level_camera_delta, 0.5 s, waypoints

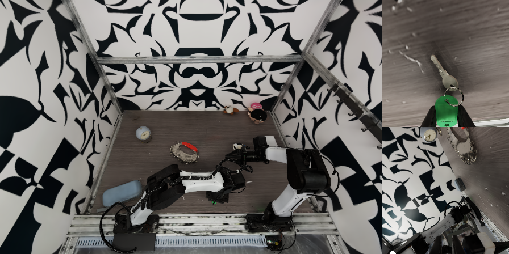R 199 759 406, -99 16 5, 12 89 -44, 13. L 124 850 224, -2 100 -1, 98 2 -19, 21. Camera 885, 0 78 62, 100 -1 0

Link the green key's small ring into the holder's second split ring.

R489503499500500500499 L467469566500508499488
